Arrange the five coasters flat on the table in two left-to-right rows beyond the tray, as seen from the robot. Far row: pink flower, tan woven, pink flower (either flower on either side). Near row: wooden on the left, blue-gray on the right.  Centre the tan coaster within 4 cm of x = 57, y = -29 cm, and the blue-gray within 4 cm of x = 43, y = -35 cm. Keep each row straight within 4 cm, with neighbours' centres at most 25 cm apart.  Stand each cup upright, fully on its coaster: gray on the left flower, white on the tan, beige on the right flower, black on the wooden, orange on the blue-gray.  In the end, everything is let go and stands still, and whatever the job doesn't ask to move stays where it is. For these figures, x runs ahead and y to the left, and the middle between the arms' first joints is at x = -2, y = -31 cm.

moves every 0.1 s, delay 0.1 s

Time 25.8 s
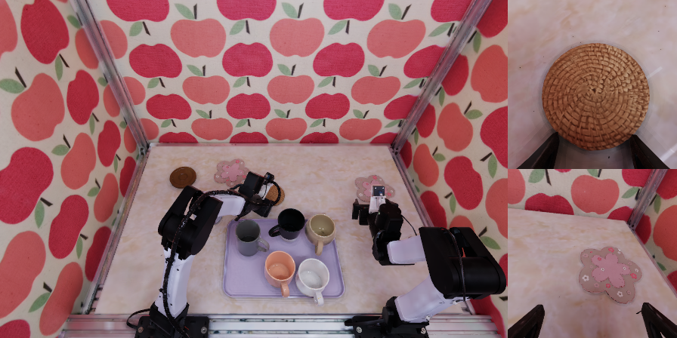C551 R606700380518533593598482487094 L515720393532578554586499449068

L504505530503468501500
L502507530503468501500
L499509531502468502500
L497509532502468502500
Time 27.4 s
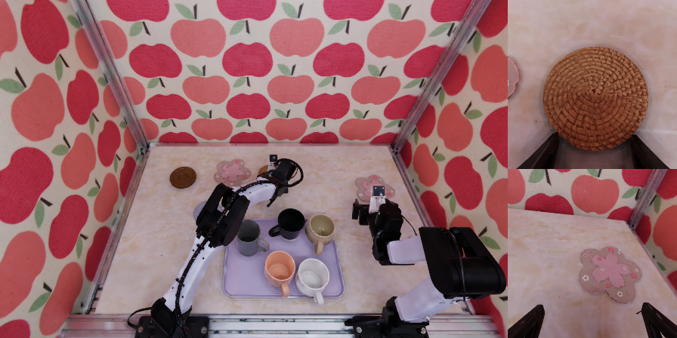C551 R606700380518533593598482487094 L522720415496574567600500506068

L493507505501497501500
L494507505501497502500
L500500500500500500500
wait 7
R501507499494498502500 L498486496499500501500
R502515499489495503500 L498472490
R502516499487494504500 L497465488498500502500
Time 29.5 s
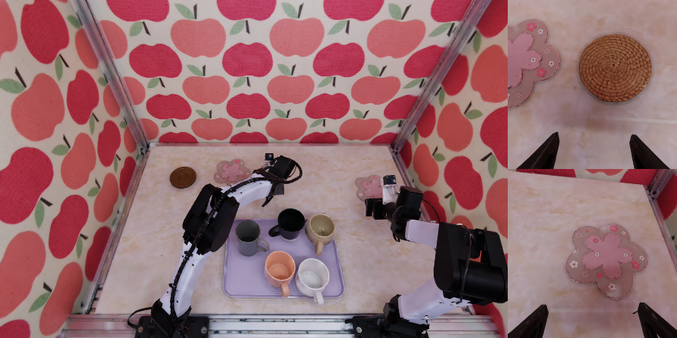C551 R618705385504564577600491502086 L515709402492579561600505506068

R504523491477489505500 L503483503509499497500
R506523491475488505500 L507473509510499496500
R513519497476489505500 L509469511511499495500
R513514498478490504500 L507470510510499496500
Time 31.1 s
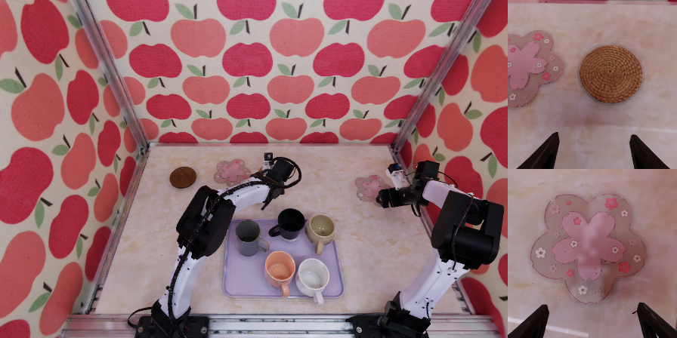C551 R629712390492586550598498519086 L516704403495573568600501507068

R497505494496498503500 L499503499
R497504494496498503500 L499503499
R497504495497499503500 L500502499
R498502497
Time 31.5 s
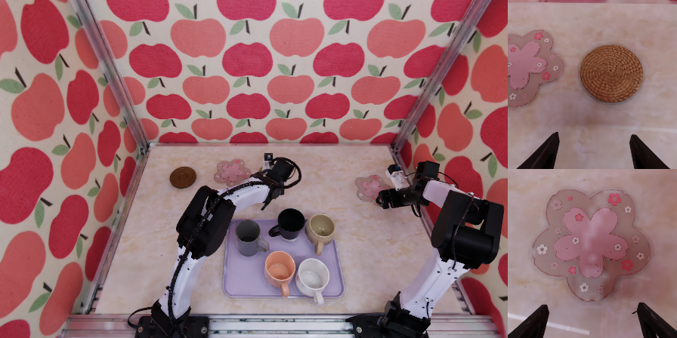C551 R628712389490588547598500520086 L516705403494573568600501507068

R498501499
hold
hold
hold
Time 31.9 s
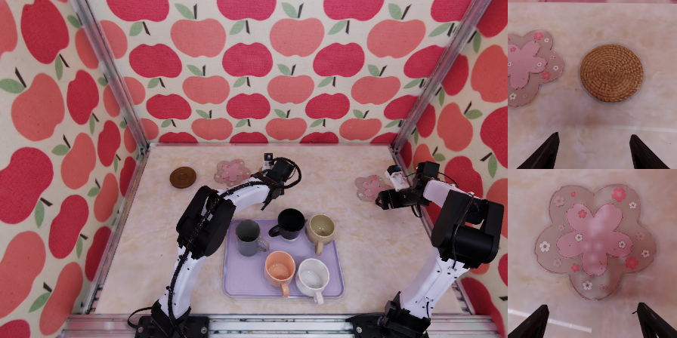C551 R628713388488588546598502521086 L516705403494574567600502507068

hold
R502507504501499499500
R503516508
R503522508
R502521507
R502515505503499499500
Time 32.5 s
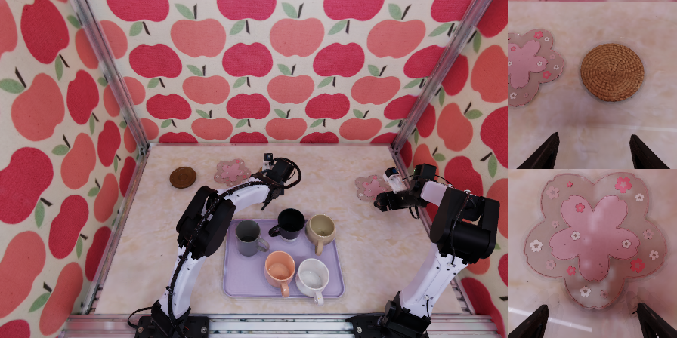C551 R628719390488589545598503521086 L515705403494574567600502507068

R501514503503499499500
R499518499
R498523495499499500500
R498519494
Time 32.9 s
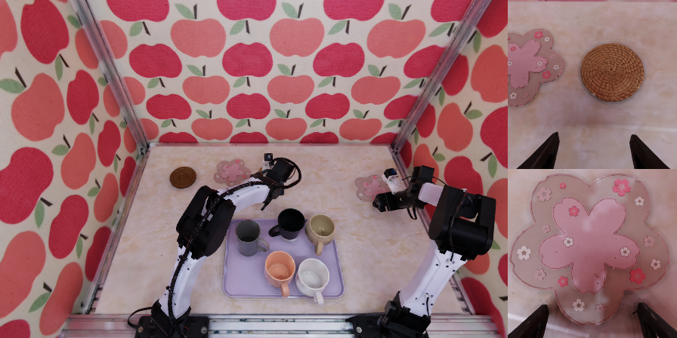C551 R629721392488587548598501522086 L515705403494574567600502507068

R497516492
R497516490496501501500
R497516489496501501500
R495515491495501501500
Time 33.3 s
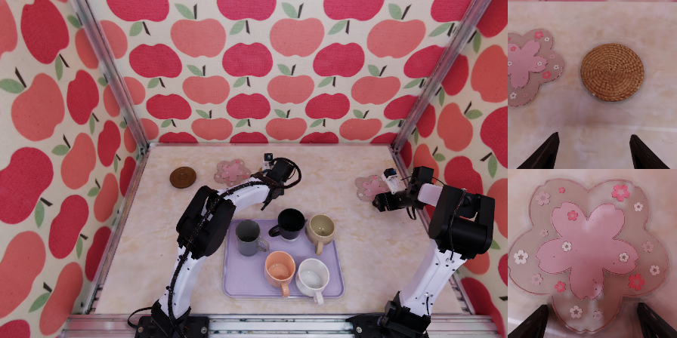C551 R629721393488586549597500523086 L515705403494574567600502507068

R494515494495501501500
R493515497495501500500
R494514499495502500500
R494514499495502500500
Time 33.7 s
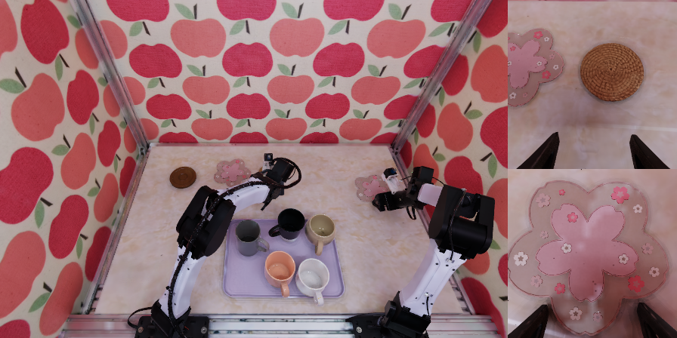C551 R629721394488586550597500523086 L516705403494574567600502507068

R493513499494501500500
R492512499494501500500
R492512499494501500500
R492512497494501500500
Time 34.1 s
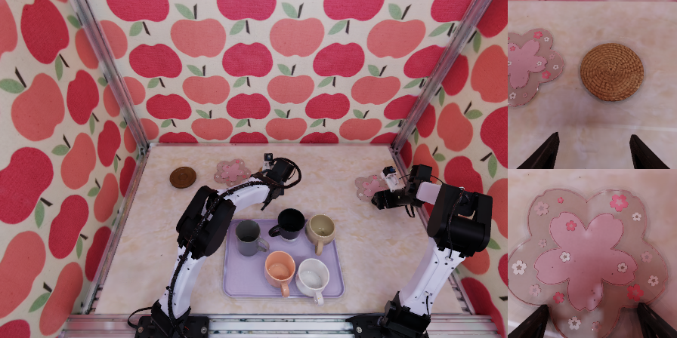C551 R629721395488586550597500522086 L516705403494574567600502507068

R492511497495501500500
R492510497496500500495
R492509497496500500495
R492510496496500500491
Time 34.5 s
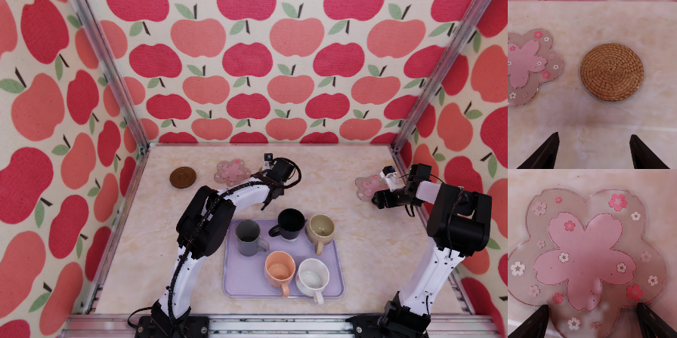C551 R629721395489586549598500522084 L516705403494574567600502507068

R492510496496500500495
R493510497496500500491
R494510497496500501491
R494510497497500501495
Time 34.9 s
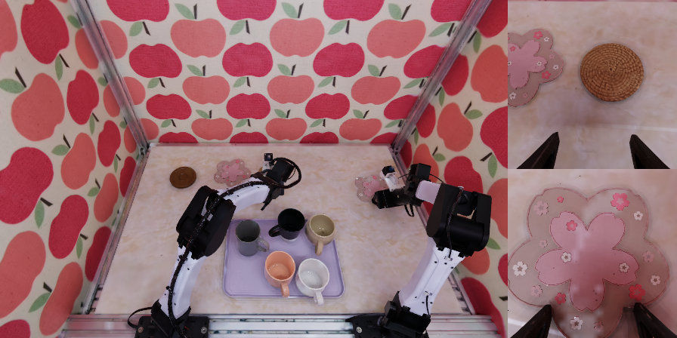C551 R628721395488587548598501522074 L516705403494574567600501507068

R495510497497500500491
R495510497497500500495
R496510497497500500491
R496510497497501500491
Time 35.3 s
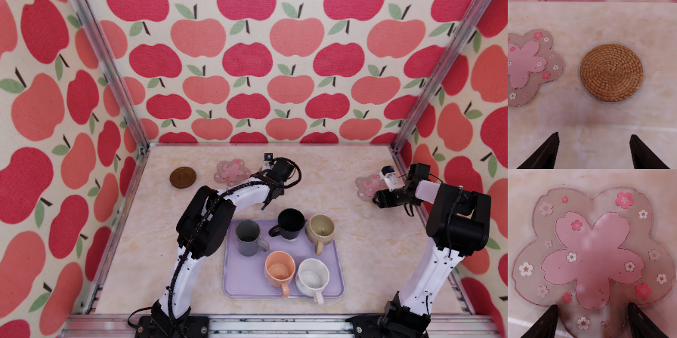C551 R628721395488587548597501522067 L516705403494574567600501507068

R496509497497501500495
R496510496497501500495
R496509496497501500495
R496509496497501500506
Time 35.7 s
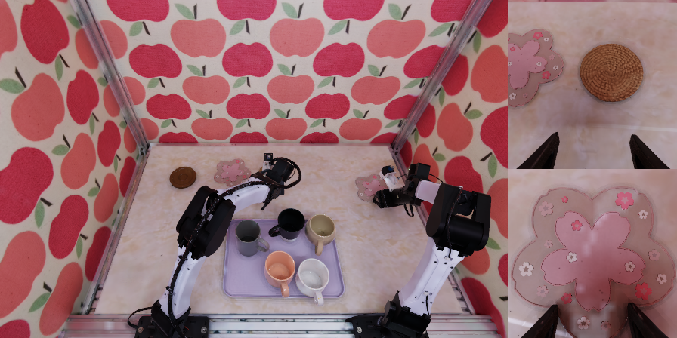C551 R628721395488587549597501522066 L516705403494574567600501507068

R496508496497501500500
R496508496497501500500
R500500500500500500500
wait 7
R499487497498501501500
R497474494496501501500
R489464496496502500500
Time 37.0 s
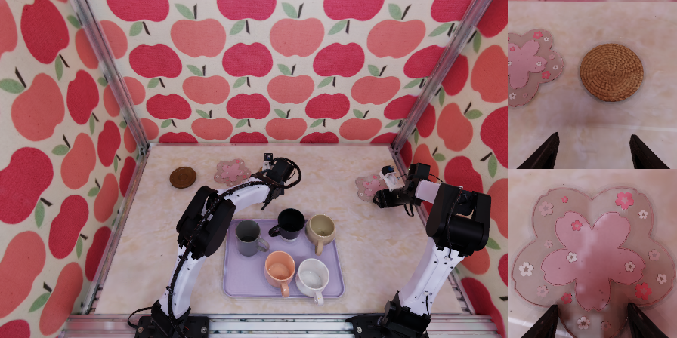C551 R628721395487587547597502522066 L516705403494574567600501507068

R481456500497503499500
R471458507500503498500
R466461515503503498500
R465468518505504497500
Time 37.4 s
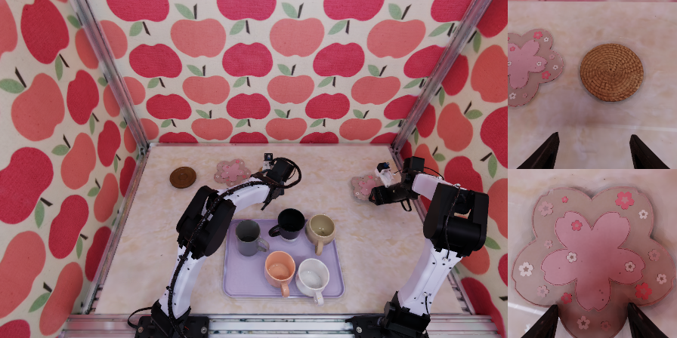C551 R619716395486590541597504523066 L516705403494574567600501507068

R464474519505505498500
R464475521506506498500
R464474523506506498500
R464475525506505498500
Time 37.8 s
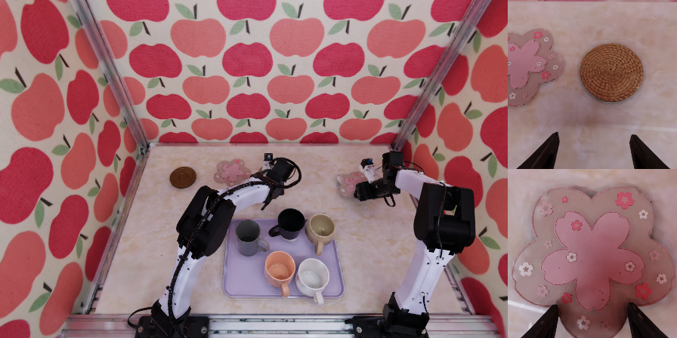C551 R605715398487591540597504522066 L516705403494574567600501507068

R464478525506505498500
R476484518505505498500
R476490515503505498500
R473491516502505499500
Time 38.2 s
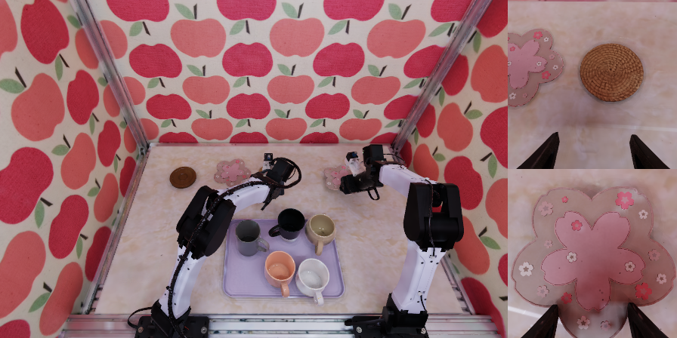C551 R593713403488590541597503522066 L516705403494574567600501507068

R466489521503504499500
R471486518504503499500
R471486517504503499500
R472486517504504499500
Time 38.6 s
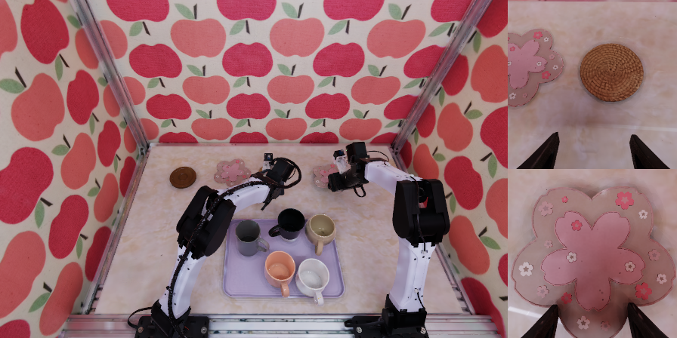C551 R583714406488591540597503523066 L516705403494574567600501507068

R467486521504504499500
R474487517504503499500
R475487515504503499500
R481487514504503499500
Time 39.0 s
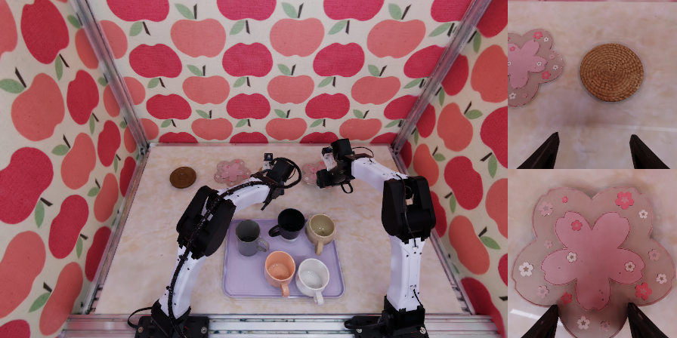C551 R571714410488591540597502523066 L516705403494574567600501507068

R483486516505503499500
R484486515506503500500
R487490512505502500500
R491492511505502500500
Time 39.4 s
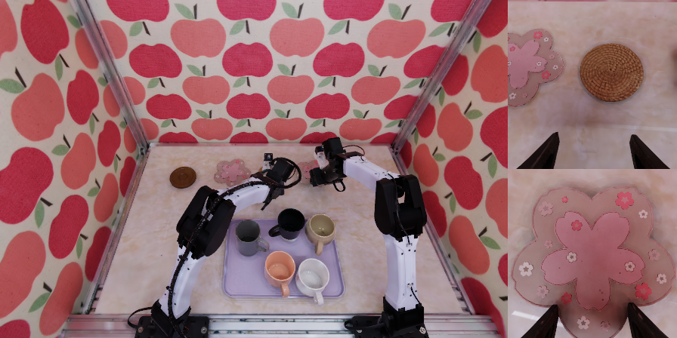C551 R566715412489591541597502523066 L516705403494574567600501507068

R494493512505502499500
R495492512505502499500
R494491513506502500500
R493490513507501500500
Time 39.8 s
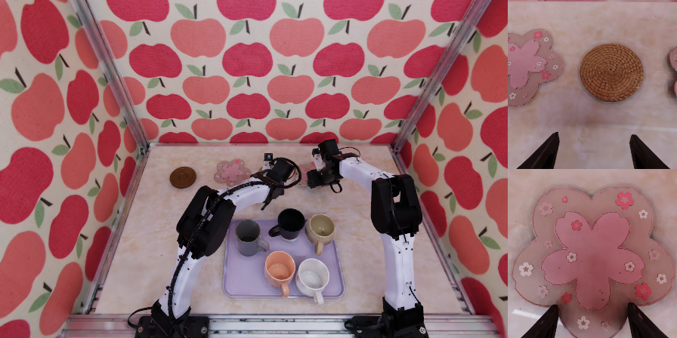C551 R565718412489591539597502523066 L516705403494574567600501507068

R493489513507501500500
R494488513507501500500
R496487512506502500500
R497487512506501500500
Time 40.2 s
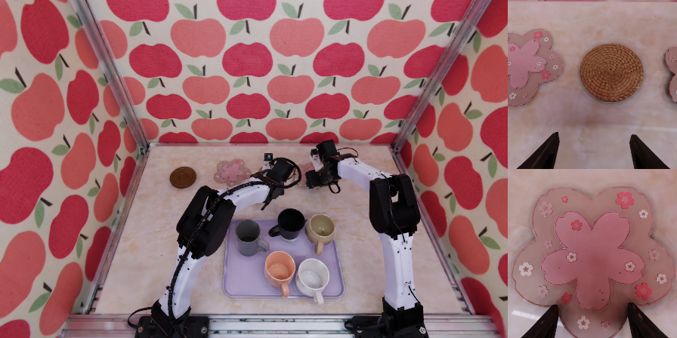C551 R564718412490591539597501523066 L516705403494574567600501507068

R497487512506501501500
R497486511506501500500
R497486511506501500500
R497487510506501500500
R498489508505501501500
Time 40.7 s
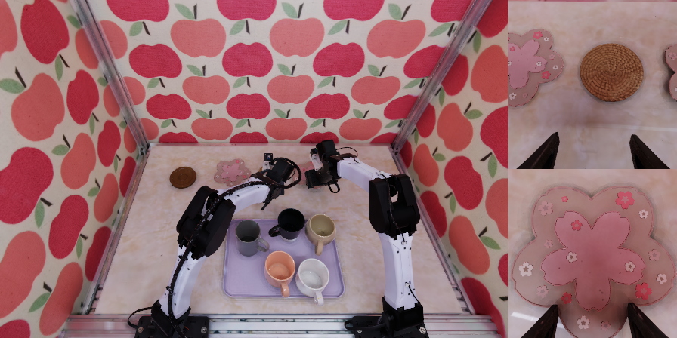C551 R563717414490590542597501523066 L516705403494574567600501507068

R499492505503501501500
R501493503
R501494502
R501494501
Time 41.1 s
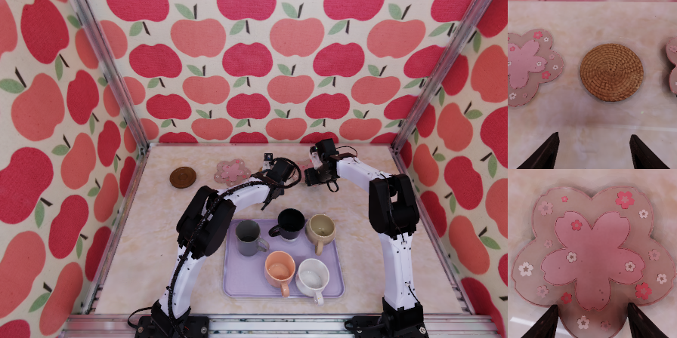C551 R563717415489589543598501522066 L516705403494574567600501507068

R501495501
R501496500
R501495501
R501496500
R501496500
R500496500
R500496500
R500496500
R500496500
R500496500
R500497500
R500498500
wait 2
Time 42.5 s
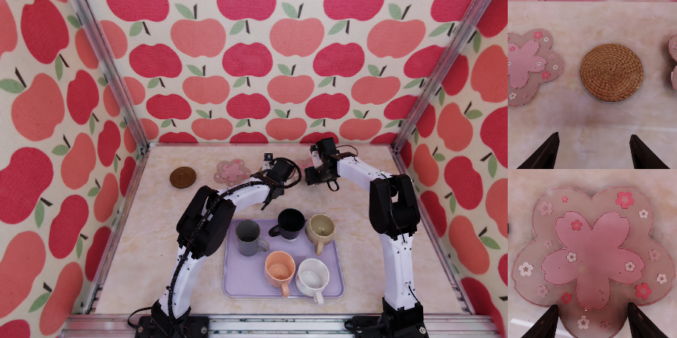C551 R563715415489589544598501522066 L516705403494574567600501507068

hold
R500506500 L492498497502506499500
R499511501501500500500 L485496494503513499500
R499514501 L473496486503517499500
R500519500 L466483487505518497500
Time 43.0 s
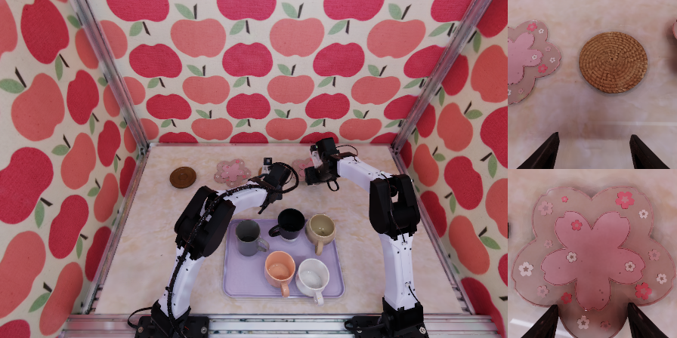C551 R563715416489589545598501522066 L513710399497576565600503500068

R502524496498500499500 L466474490507518495500
R502525494497500499500 L482472497508515495500
R502522494497500499500 L484478494507516496500
R502522494497500499500 L480485489506518497500
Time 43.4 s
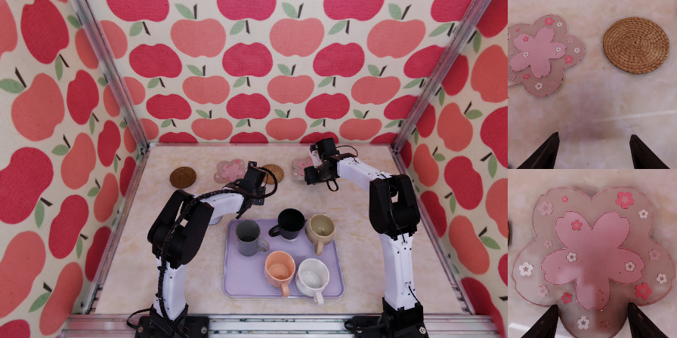C551 R562715417488588547598501522066 L500708395507575566599502488068

R502522494497500499500 L471491481505520498500
R502522494496500499516 L466488482506521497500
R502521494496500499516 L468485484507522496500
R502520494496500499510 L472485483508523496500
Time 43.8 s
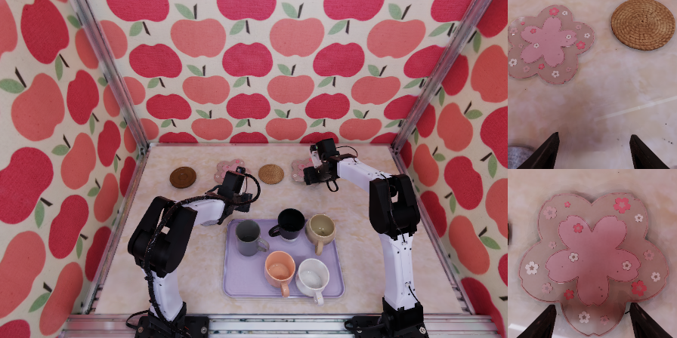C551 R562716417488587547598501522081 L487709388518575563596501472068

R501520494496500499500 L474488481508525496500
R501517494496500499500 L475490478507526496500
R501513496497500499500 L476492477507526497500
R502501494 L477493475508527496500
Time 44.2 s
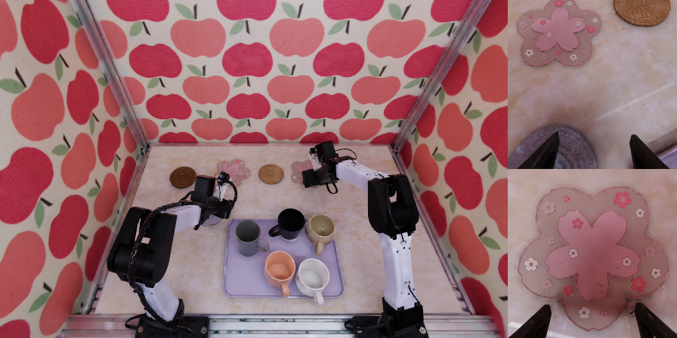C551 R563720415489589545598501522081 L474709383530573561590499456068

R502489492498500499500 L477495473507527496500
R503481490 L477497470506527496500
R503469489499500499495 L478498467506528496500
R504459486500500500495 L479500464505529496500
